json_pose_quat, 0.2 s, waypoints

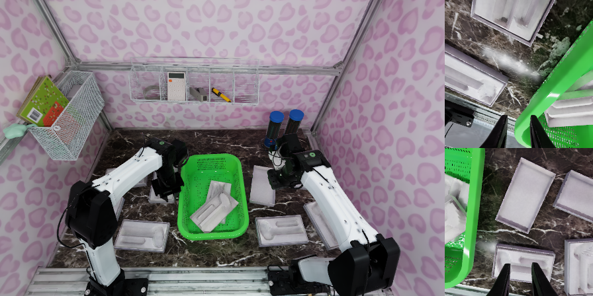R 281 -252 208, 32 5 -95, 17 -98 1, 22. L 275 135 138, -14 4 -99, 41 -91 -9, 25. Camera -109 -32 876, 64 -4 -77, -5 -100 1
{"right": {"position": [0.281, -0.252, 0.208], "rotation": [0.011, -0.983, -0.087, -0.164], "gripper": 0.022}, "left": {"position": [0.275, 0.135, 0.138], "rotation": [0.033, -0.974, -0.214, 0.062], "gripper": 0.025}}

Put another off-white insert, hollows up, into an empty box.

{"right": {"rotation": [0.011, -0.983, -0.088, -0.163], "gripper": 0.023}, "left": {"position": [0.285, 0.102, 0.154], "rotation": [0.014, -0.996, -0.066, 0.051]}}
